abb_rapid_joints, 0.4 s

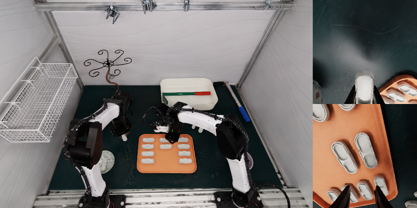R joints 44 121 97 -68 1 -24, 289 -33 64, -1 -3 -100, 92 -38 0, 38. L joints -12 104 74 -62 0 -44, 314 239 71, -2 0 -100, 53 -85 -1, 23. Camera -142 77 865, 65 -3 -76, -3 -100 1
T_ROB_R: MoveAbsJ [44.1,120.8,96.8,-67.5,0.9,-23.5], vmax, fine, tool0;
T_ROB_R: g_MoveTo 37.8;
T_ROB_L: MoveAbsJ [-12.2,104.0,74.3,-61.8,0.1,-44.3], vmax, fine, tool0;
T_ROB_L: g_MoveTo 23.2;

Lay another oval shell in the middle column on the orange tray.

T_ROB_R: MoveAbsJ [37.9,117.9,93.4,-66.3,0.2,-10.4], vmax, fine, tool0;
T_ROB_R: g_MoveTo 39.3;
T_ROB_L: MoveAbsJ [-21.1,101.9,72.7,-61.3,0.2,-30.1], vmax, fine, tool0;
T_ROB_L: g_MoveTo 18.0;
